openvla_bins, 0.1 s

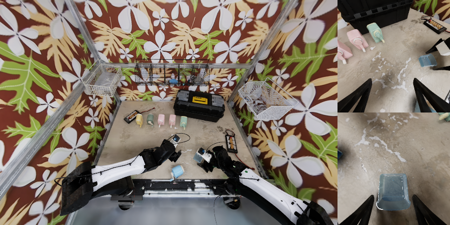R 226 327 731, -50 22 84, 58 -63 51, 77. L 38 222 683, 50 -6 86, 75 53 -39, 85. Camera 795, 0 -63 -78

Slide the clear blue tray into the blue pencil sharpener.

128 128 128 128 128 128 209 124 136 120 127 133 136 230
